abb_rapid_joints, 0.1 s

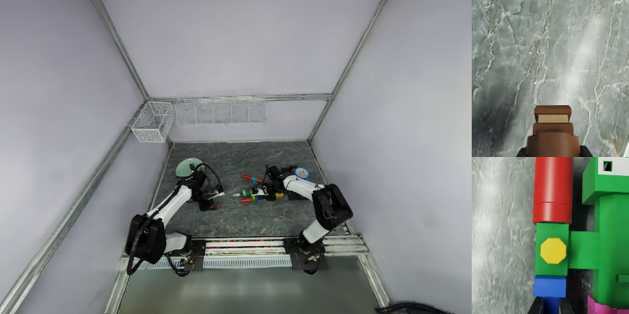R joints 24 95 53 -39 -29 -71, 248 -105 42, -4 51 -86, 99 12 2, 12. L joints -16 76 49 -58 26 46, 186 170 88, -8 -45 -89, -89 -37 26, 30. Camera -108 38 889, 62 0 -78, -2 -100 -1
T_ROB_R: MoveAbsJ [23.6,94.7,53.4,-38.6,-28.8,-71.5], vmax, fine, tool0;
T_ROB_R: g_MoveTo 11.7;
T_ROB_L: MoveAbsJ [-16.4,75.8,48.8,-58.1,26.1,46.5], vmax, fine, tool0;
T_ROB_L: g_MoveTo 30.3;

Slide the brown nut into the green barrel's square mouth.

T_ROB_R: g_MoveTo 0.0;
T_ROB_L: MoveAbsJ [-13.2,79.2,45.6,-42.5,38.6,54.1], vmax, fine, tool0;
T_ROB_L: g_MoveTo 0.0;
